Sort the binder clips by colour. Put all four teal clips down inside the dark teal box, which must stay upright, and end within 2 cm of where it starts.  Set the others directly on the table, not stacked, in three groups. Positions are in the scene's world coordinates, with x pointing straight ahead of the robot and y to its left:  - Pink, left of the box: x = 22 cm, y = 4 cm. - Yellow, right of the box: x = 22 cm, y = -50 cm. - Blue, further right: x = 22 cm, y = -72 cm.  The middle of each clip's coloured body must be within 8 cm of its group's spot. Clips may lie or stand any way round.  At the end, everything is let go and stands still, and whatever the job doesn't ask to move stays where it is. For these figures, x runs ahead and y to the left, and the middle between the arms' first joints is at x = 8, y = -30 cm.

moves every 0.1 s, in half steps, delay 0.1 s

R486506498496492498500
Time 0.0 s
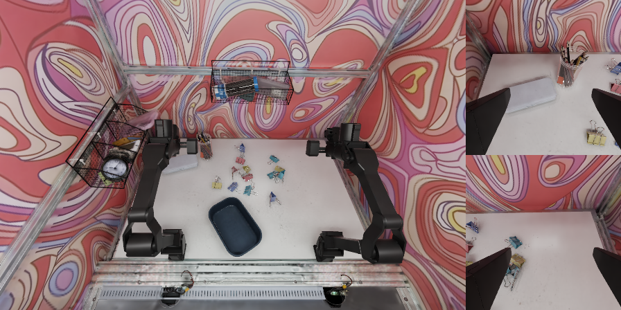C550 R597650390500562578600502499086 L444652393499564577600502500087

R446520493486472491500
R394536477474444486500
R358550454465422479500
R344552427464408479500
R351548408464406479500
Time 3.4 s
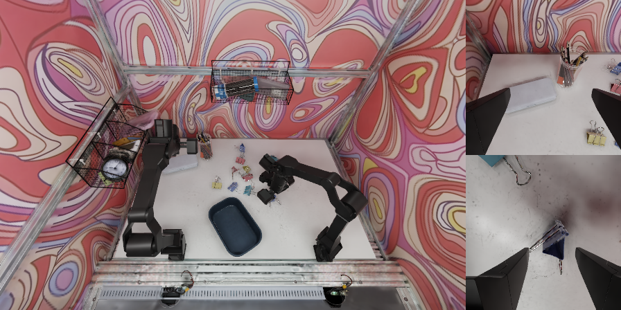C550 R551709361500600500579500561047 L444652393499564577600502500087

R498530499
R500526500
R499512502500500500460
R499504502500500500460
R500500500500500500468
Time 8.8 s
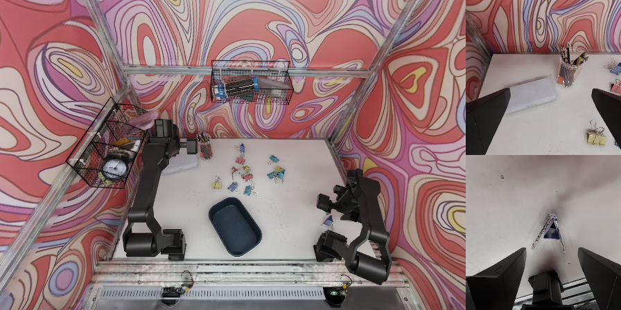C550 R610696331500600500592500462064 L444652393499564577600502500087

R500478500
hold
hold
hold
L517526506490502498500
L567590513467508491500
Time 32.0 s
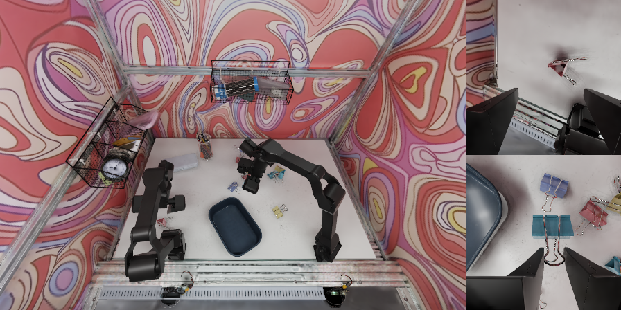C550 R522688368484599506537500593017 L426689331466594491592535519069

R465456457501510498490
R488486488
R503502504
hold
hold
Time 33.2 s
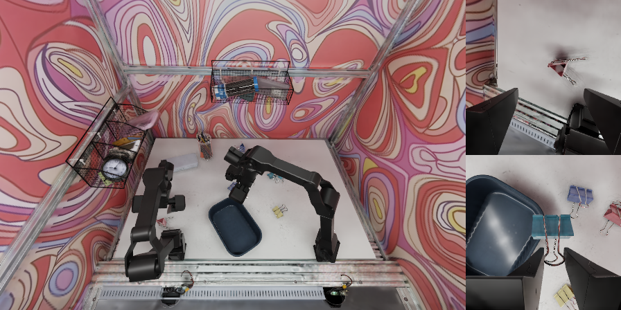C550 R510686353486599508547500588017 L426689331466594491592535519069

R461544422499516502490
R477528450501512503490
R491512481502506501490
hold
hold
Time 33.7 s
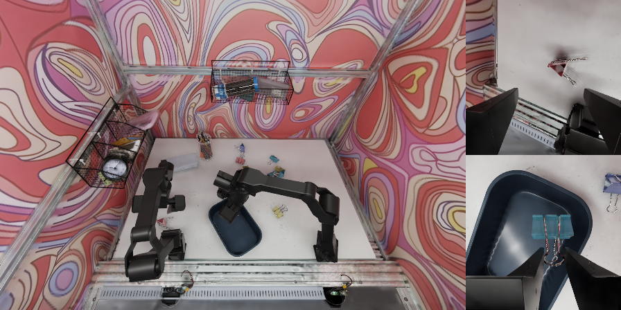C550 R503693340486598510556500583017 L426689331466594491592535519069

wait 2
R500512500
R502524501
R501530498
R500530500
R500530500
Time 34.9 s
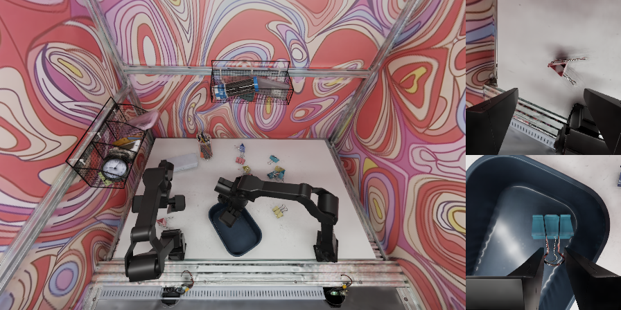C550 R503705340486598510556500583017 L426689331466594491592535519069

R500530500
R500528500
R500514500500502500520
R501506498500500500520
R500500500500500500519
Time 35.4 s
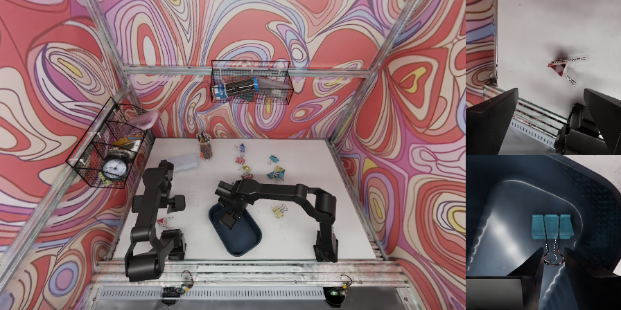C550 R504711340486599509556500583027 L426689331466594491592535519069

hold
hold
hold
R499450502
R500402500
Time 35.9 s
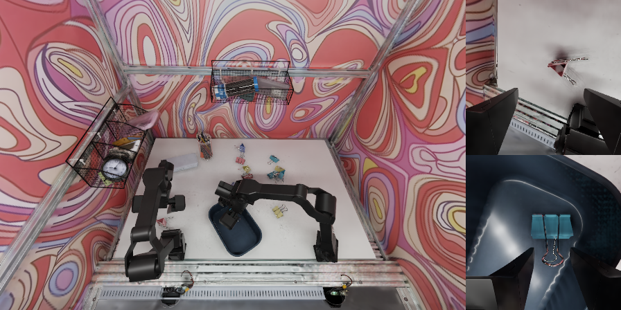C550 R503709340486599510556500583037 L426689331466594491592535519069

R501424498
R503474499
hold
hold
hold
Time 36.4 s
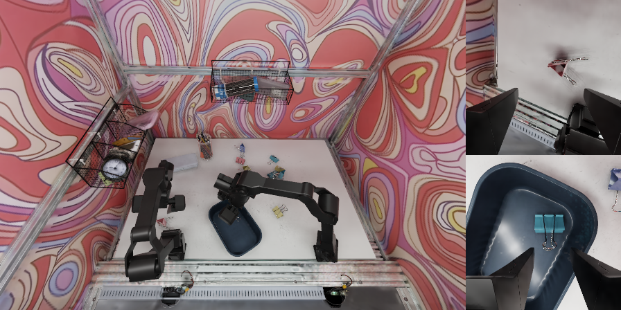C550 R503698340486599509556500583037 L426689331466594491592535519069

R500500520
R498502570500506500500
R503504631502512501500
R518508665502514501500
R530510658502512501500
R528508606500506500500
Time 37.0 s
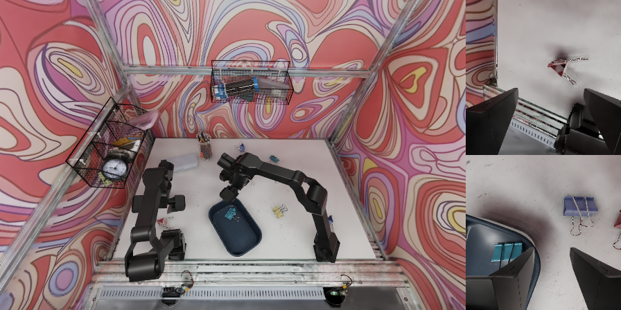C550 R505700366487599511562500578037 L426689331466594491592535519069

R513504543
R501500507
hold
hold
hold
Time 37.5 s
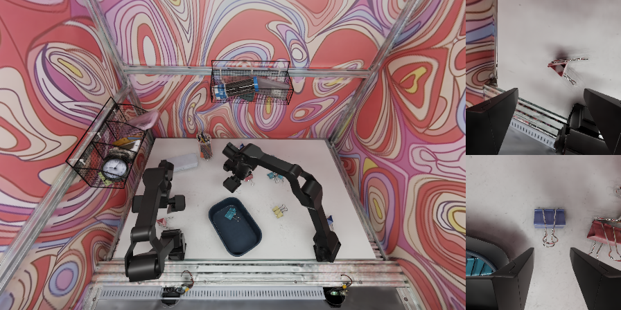C550 R508701376487599511564500577037 L426689331466594491592535519069

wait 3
R496512503
R496524503
R496530503
R496530503
R495530502500500500500
R494530504
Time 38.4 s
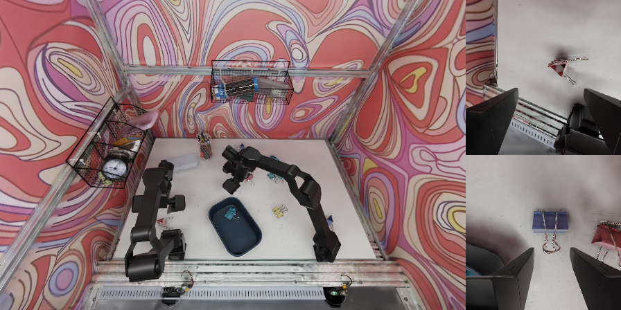C550 R507706376487599511564500577037 L426689331466594491592535519069

R495530502
R498524504
R499512502502502501462
R500502500502502501462
R499500497500500500478
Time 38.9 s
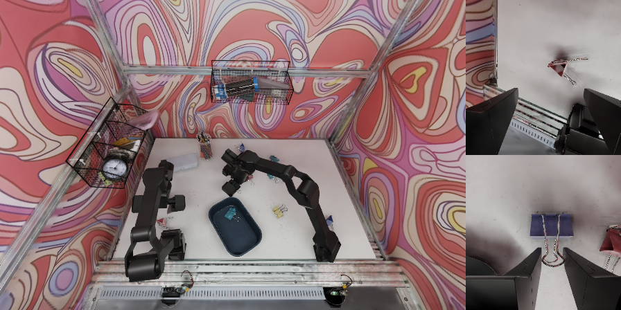C550 R506712377487599511564500577019 L426689331466594491592535519069

R500500500500500500484
R500500500500500500484
R500500500500500500484
R501452498
R501400498
R524380482500512500490
R549394466498524499490
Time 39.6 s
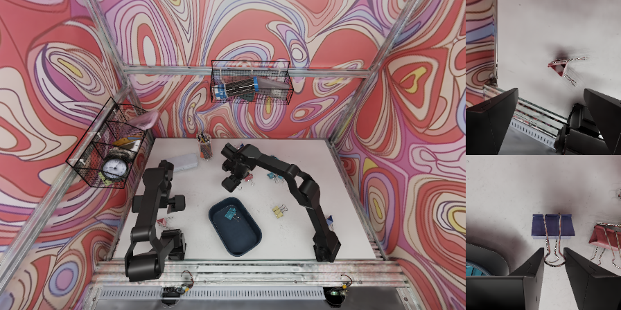C550 R507700376487599511565500576017 L426689331466594491592535519069

R535444477498518499490
R511480494500506500490
hold
hold
hold
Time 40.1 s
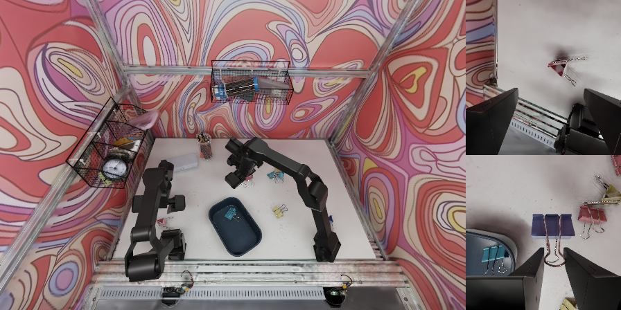C550 R512689373489599512572500569017 L426689331466594491592535519069

R509500504500504500490
R535500519499516502490
R572500536498532499490
R610500549498550499490
R642502551500562500490
R670508542498572499490
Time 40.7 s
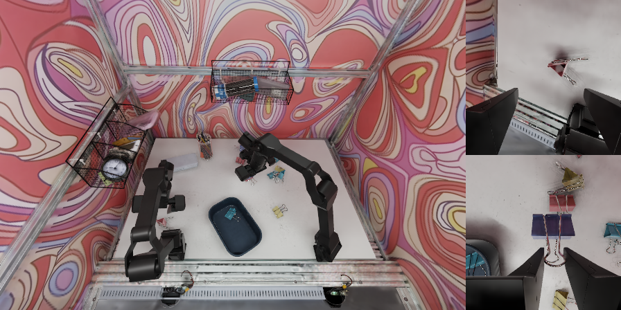C550 R529689380492599513587500549017 L426689331466594491592535519069

R691512525498580499490
R701516503498588499490
R702524477500592500490
R696528453500594500490
R681534430500592500490
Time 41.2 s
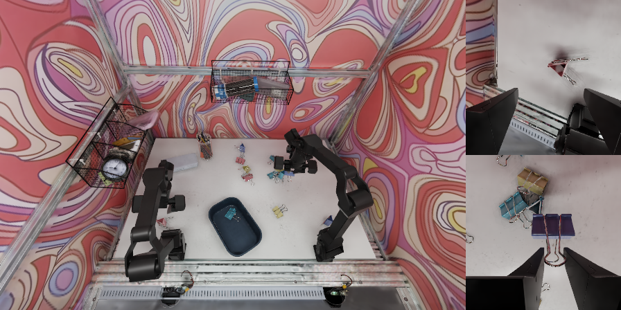C550 R577692382504599515597500477017 L426689331466594491592535519069

R658540412500590500490
R633542403500584500490
R608540400500576500490
R583540406501568498490
R560536420501556498490
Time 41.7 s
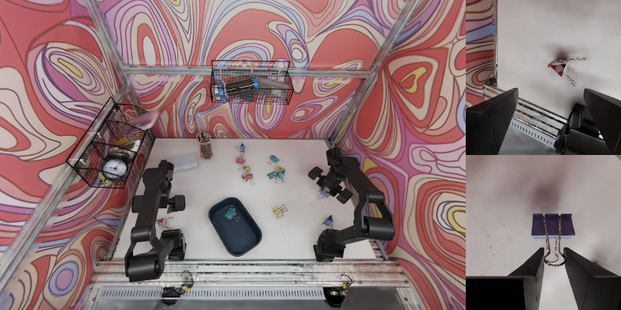C550 R612702360513599509557499418017 L426689331466594491592535519069

R537526440501542498490
R520516463500524500490
R507506486500508500490
R502502496
hold
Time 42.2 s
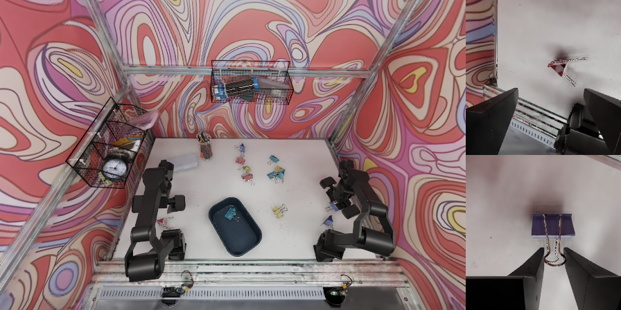C550 R619706349516599505534499406017 L426689331466594491592535519069

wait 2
R502512501
R500524500
R500530500
R500520500
R500510500500502500521
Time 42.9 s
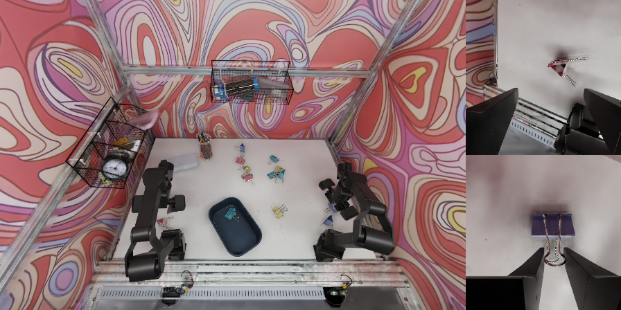C550 R619710349516599505535500406017 L426689331466594491592535519069

R500502500500502500521
R501502498500500500520
R500502500
hold
hold
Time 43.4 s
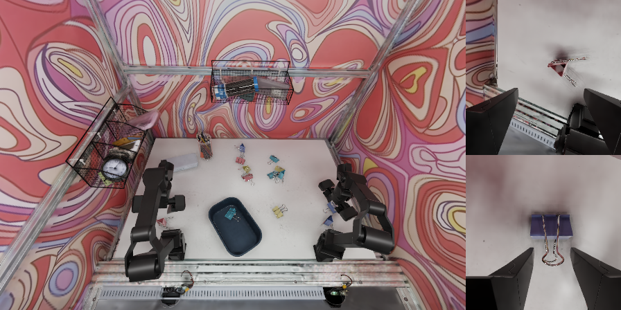C550 R619711349516599506534500406038 L426689331466594491592535519069

hold
R500450500
R501400498
R474382508500486500522
R448394518500472500522
